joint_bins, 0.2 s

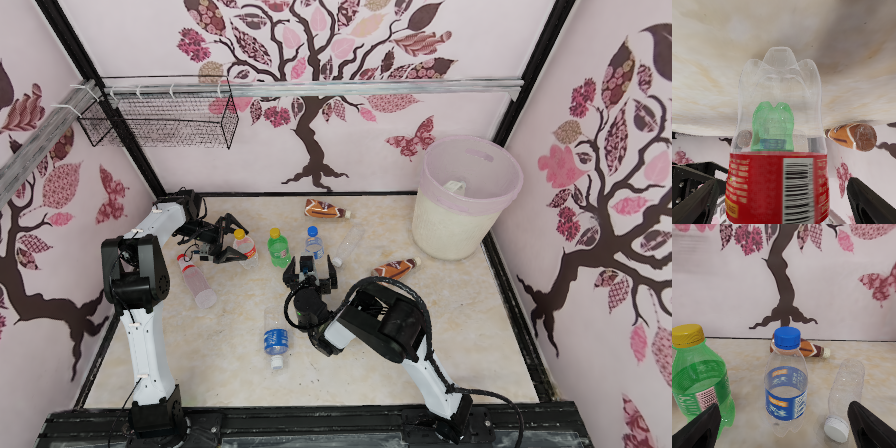R joints 55 125 52 72 55 -1, 378 5 127, 100 1 -1, 1 -100 3, 89. L joints 4 133 109 -64 51 -93, 463 212 96, 8 -76 -64, 99 12 -2, 89. Camera -115 -58 887, 63 -1 -77, -2 -100 -1

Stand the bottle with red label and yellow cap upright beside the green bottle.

128 128 128 128 128 128 255 134 128 145 103 128 138 255
